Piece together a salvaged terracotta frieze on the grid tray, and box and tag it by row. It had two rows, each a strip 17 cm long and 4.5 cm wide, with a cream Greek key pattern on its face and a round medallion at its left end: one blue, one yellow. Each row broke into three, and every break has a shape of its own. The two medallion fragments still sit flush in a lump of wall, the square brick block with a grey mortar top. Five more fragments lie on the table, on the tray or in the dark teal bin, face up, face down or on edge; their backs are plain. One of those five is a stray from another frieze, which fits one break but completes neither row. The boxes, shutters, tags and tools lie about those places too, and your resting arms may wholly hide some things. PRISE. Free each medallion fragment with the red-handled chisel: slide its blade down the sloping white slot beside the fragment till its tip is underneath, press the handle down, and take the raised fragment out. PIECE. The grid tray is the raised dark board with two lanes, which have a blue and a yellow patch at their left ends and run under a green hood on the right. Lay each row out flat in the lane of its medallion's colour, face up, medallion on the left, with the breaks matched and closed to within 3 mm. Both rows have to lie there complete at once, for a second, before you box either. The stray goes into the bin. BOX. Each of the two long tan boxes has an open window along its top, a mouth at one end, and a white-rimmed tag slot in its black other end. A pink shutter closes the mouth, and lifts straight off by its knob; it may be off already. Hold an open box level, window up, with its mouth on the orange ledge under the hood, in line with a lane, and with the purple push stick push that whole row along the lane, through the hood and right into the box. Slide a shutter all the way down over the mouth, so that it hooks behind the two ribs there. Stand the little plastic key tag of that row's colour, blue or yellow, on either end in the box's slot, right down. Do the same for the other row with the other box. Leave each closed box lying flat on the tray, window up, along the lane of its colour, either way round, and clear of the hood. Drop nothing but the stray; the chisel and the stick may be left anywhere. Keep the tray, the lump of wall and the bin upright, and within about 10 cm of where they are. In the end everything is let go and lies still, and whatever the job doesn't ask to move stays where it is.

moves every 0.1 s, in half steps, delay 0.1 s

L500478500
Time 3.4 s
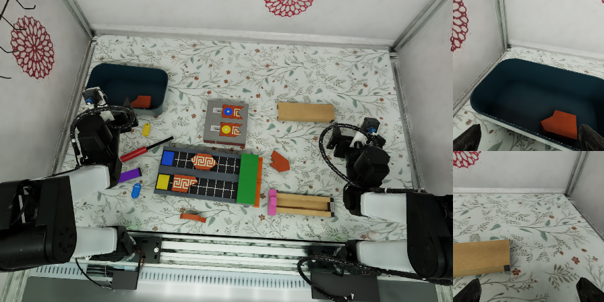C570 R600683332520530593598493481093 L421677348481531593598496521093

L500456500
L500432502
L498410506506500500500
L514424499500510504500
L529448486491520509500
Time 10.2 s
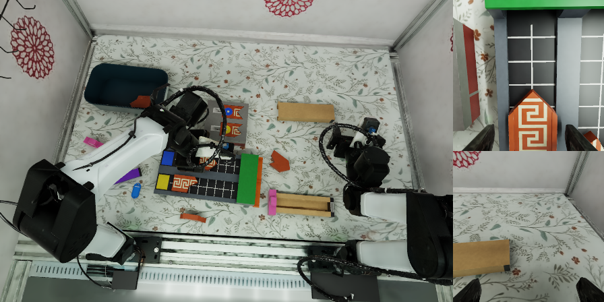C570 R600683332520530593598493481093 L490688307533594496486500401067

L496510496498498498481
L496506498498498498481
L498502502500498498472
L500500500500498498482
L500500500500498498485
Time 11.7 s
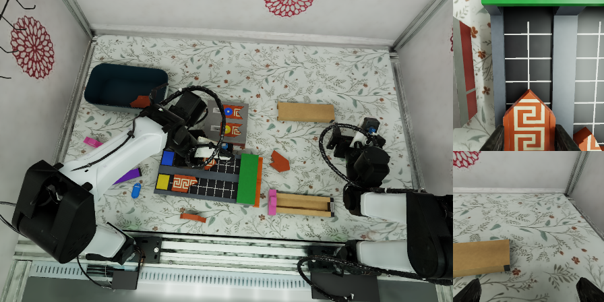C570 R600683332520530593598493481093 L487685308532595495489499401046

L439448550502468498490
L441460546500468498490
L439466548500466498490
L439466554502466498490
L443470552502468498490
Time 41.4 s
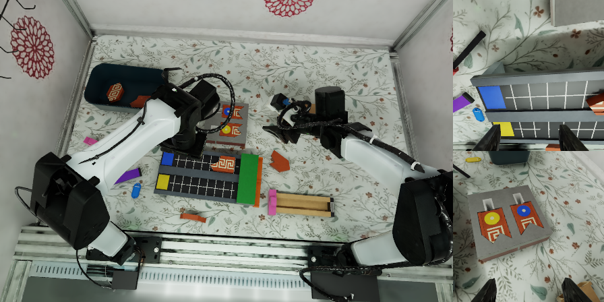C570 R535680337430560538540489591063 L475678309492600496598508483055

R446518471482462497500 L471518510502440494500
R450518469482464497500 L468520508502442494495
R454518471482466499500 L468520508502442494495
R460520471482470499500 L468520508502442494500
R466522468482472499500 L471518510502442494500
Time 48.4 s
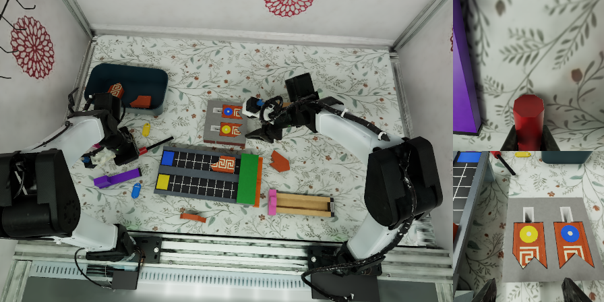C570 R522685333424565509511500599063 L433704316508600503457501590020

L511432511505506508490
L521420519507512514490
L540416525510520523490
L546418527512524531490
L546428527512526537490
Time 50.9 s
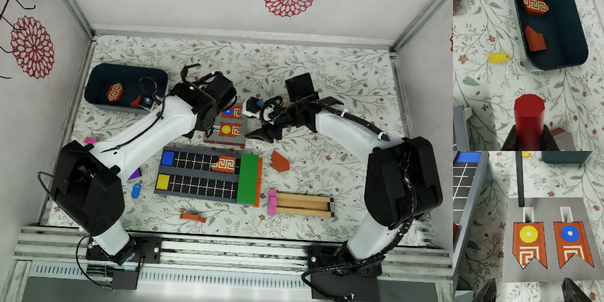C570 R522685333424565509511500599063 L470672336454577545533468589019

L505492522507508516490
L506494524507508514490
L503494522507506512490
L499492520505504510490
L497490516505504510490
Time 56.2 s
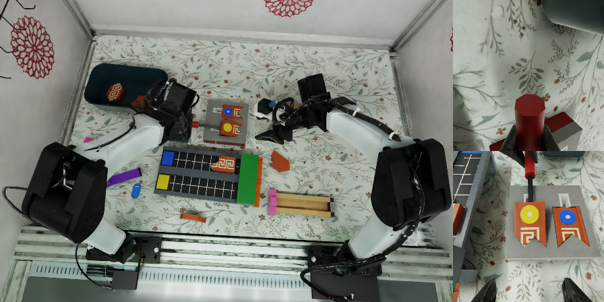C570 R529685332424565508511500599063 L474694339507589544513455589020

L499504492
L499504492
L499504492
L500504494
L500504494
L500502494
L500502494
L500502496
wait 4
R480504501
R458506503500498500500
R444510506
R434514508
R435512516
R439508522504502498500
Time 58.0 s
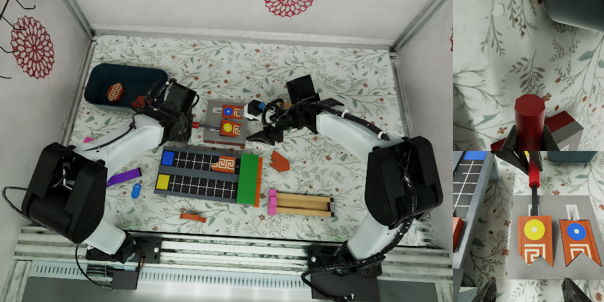C570 R522687331423564506509501600063 L474694339507590544513456589019

R457504521
R463508518
R469510516
R467512516
R471510514
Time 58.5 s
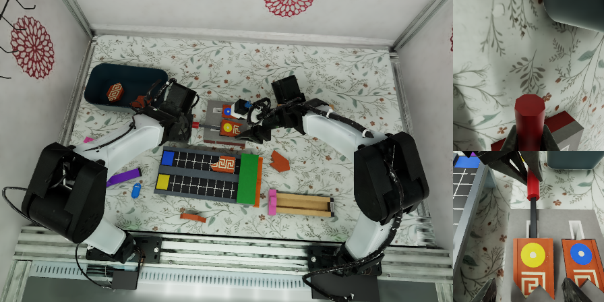C570 R513689333424564506509500600063 L474694339507590544513456589019

R477510514
R481508513
R479510513
R477512512504500500500
R477512512
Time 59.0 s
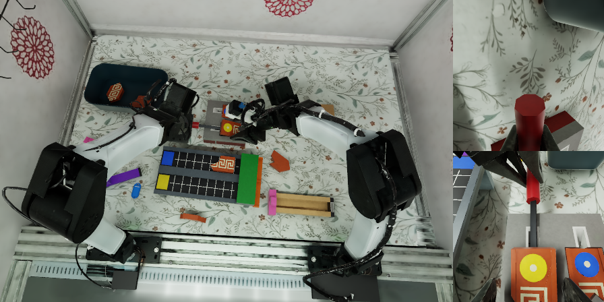C570 R510690333424564506509501600063 L474694339507590544513456589019

R481510511
R487504511
R489500513
R491498511
R491500511
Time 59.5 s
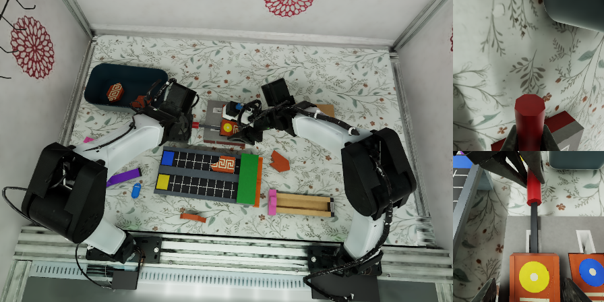C570 R509692334424564506508500600063 L474694339507590544513456589019

R493502509
R493502509
R496502504500502500467
R498500502500502500467
R500500500500500500482
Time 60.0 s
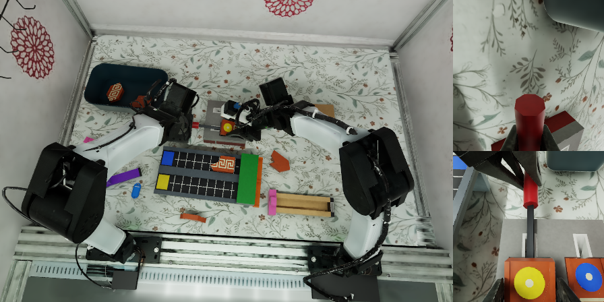C570 R508692335424564507509499600046 L474694339507590544513456589019

R502500502500500500485
R500500500500500500485
R500500500500500500485
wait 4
R498486500
R496470500
R494458500
R492446501
R502434498
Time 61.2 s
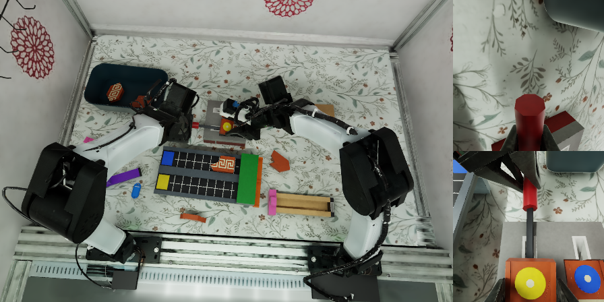C570 R507690335424565507509501600046 L474694339507590544513456589019

R512424497
R531422486 L482492501
R546422473 L462484504
R521432457504500498490 L448480505
R488452437501500492490 L444474508
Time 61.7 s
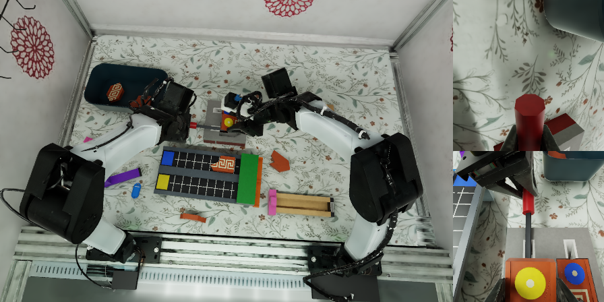C570 R510680335424565509511499599046 L469694339505591542513458590020

R474474438499498490490 L462476508
R457486427497500488490 L471468514506504502490
R457490431497504486490 L473462522508504505490
R475488448499506488490 L481462521508504503490
R469482450501508488490 L482452533511504517490
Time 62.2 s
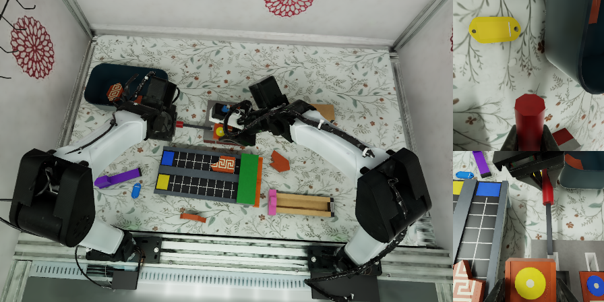C570 R500678323429570507508497600046 L461692338501593538515462591020

R466486446501508488490 L485442547518502527490
R460488440503510486490 L482432563523500539490
R454490435503508486490 L485432575525496540490
R458488441503508486490 L487432579527496542490
R463486448503510486490 L481434579527494544490
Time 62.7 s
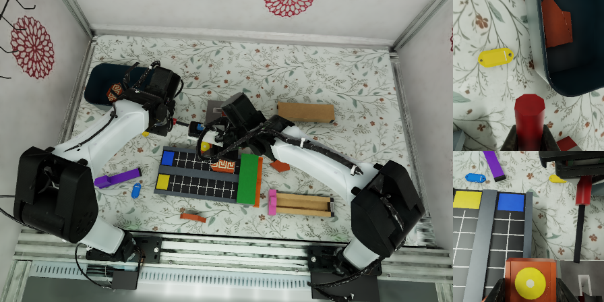C570 R489680311436576508507495600046 L457685342482591538529468590020

R465482458503512488490 L479434578529492544490
R461476462505510490490 L483428577529494544490
R462480464505510490490 L485424579531494542490
R466490466503510488490 L487424577533494542490
R470504470501510486490 L492440565530494528490
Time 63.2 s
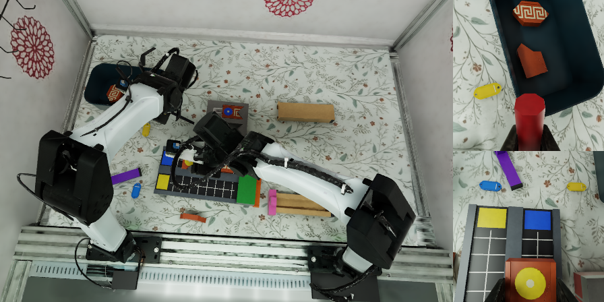C570 R479677302441580512509491599046 L452677349456580541540477589020

R474512472499510486490 L497454550529494514490
R478516473499508486490 L503464542528494502490
R478512473501508488490 L509466542528494496490
R480508477501506490490 L513468541528494492490
R483506481501506492490 L515470541528494492490
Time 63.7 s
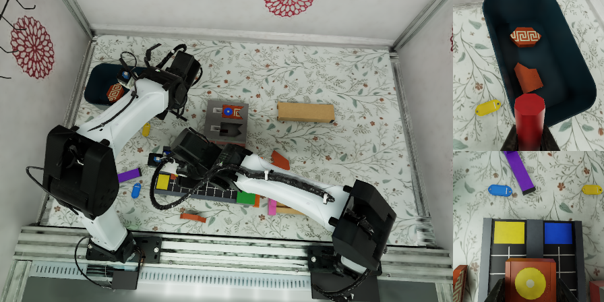C570 R472680295448584514511490599046 L450675350448575542543481588020

R489504489502506494490 L515472541527494490490
R494506494502506496490 L514478537525494490490
R496506494500504496490 L514484529519496491490
R493506492 L511490519514496493490
R494502494 L507494514508498495490
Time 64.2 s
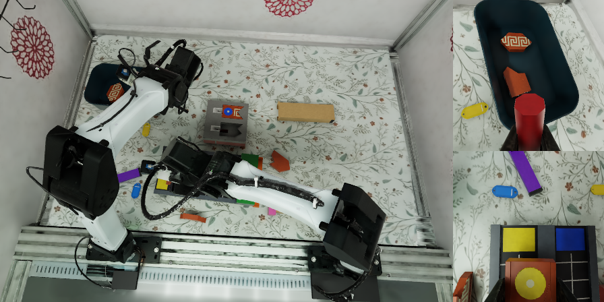C570 R470682293451586515512490599046 L451672355449572548540470587020

R494502494502502498490 L504500506
R494504494 L500504502
R494502494502502498490 L500506498
R496500496 L500506498
R496496500 L498504498
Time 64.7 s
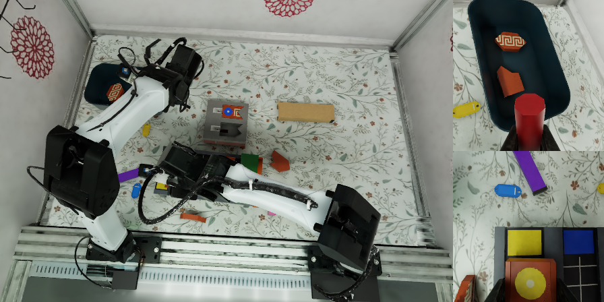C570 R469684291452586515512490599046 L452671356450571549539468586020

R498494502
R500494502
R500494500
R502496500
hold
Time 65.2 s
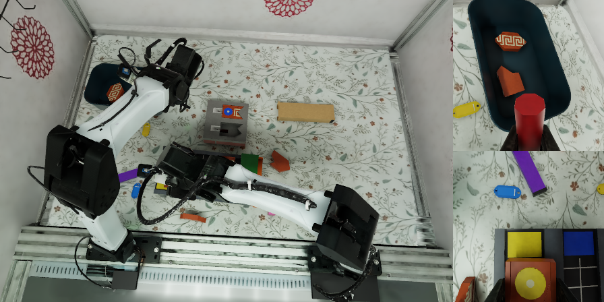C570 R469684291452586515512489599045 L452672356450571549539468586020

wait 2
R500506502498500500490
R500514504494500500490
R500522504492500499490
R498528502490498499490
R498528500490498499490
R500520500492498501490
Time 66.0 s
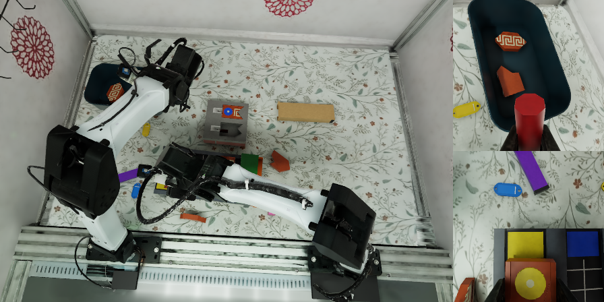C570 R469687291453587514512491599045 L452672356450571549539468586020

R500510502494498500490
R500506502
R500506502
R500508496
R499508490494498500490
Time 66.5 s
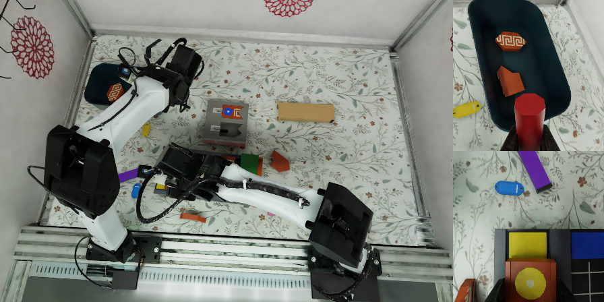C570 R468687291453587513512492599045 L452672356450571549539468586020

R499508492
R499508492
R502510498486498501490
R502512502476500504490
R502512504478500503490
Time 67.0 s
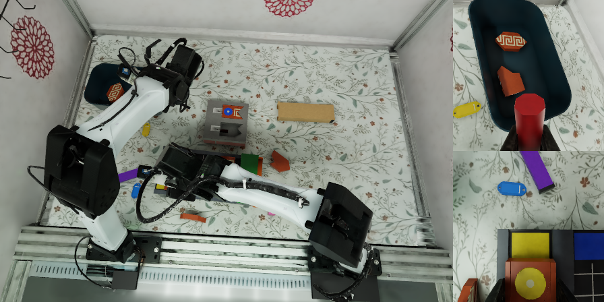C570 R468687290452587509511496599045 L452672356450571549539468586020

R504510502484500501490
R504508494490498501490
R499504490492498501490
R499504492494498500514
R499504492494498500514
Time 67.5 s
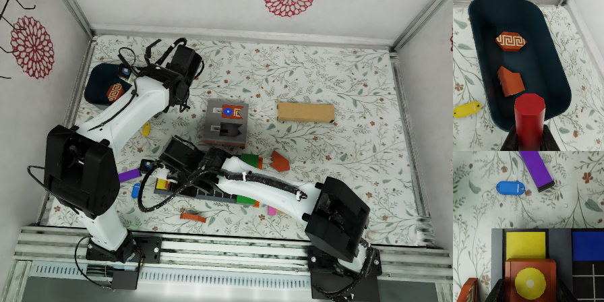C570 R469688292452588505512501599047 L452672356450571549539468586020

R500504494496498500512
R502506496
R502506498
R504506500
R504504500
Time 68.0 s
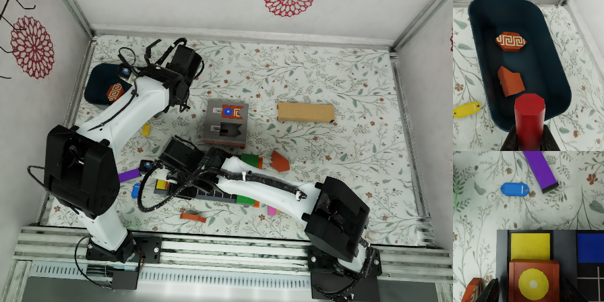C570 R468688291451587503511503599058 L452672356450571549539469586020

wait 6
R502502498504502498500
R502502496508502497500
R502502496508502497500
R502502500506502498500
R498496500506502500487
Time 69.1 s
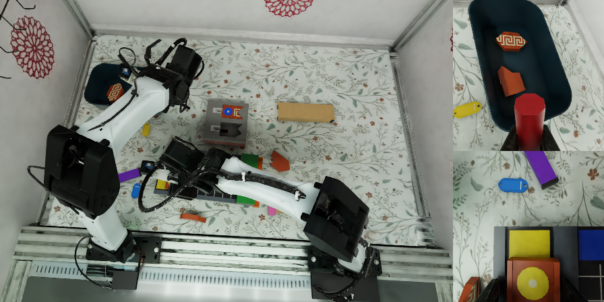C570 R469689291453588504512502599058 L452672356450571549539469586020

R498494500506502502487
R498494500506502502477
R500494500504502502484
R500494500504500502485
R500496500504500502485
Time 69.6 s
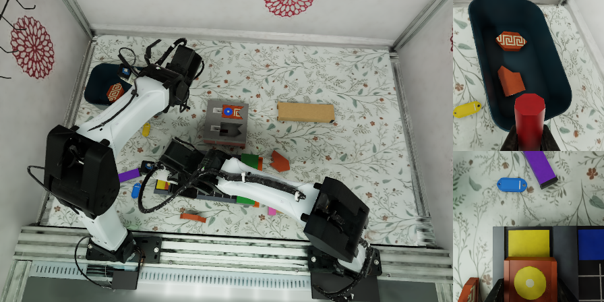C570 R469689291453588505513501599046 L452672356450571549539469586020

R500494500
R500494500
R498496498
R498496496
R498496496
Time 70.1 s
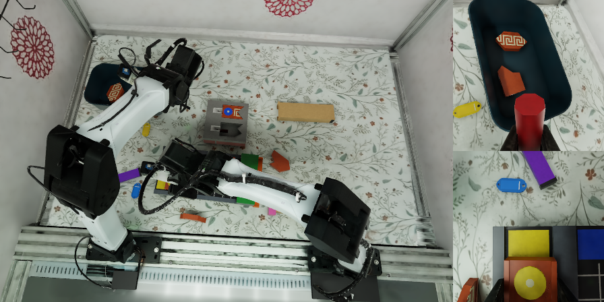C570 R469689291453588506513500599046 L452672356450571549540469586020

R498496496
R498496496
R498496496
R498496496500500500514
R498496496498500500514
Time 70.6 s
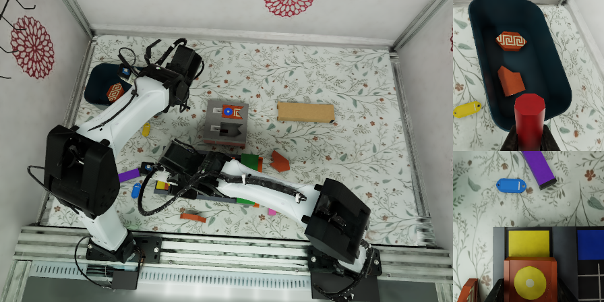C570 R469689291453588507513499599047 L452672356450571549540469586020

R500496498498500500512
hold
R502496502
R502496502
hold
hold
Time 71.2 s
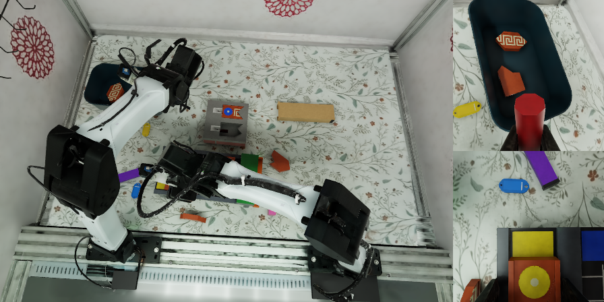C570 R469689290453588506513499599059 L452672356450571549540469586020

R498496500
R496496500
R496494500
R496494500
R496494500
R496494500
R496494502
R496496502
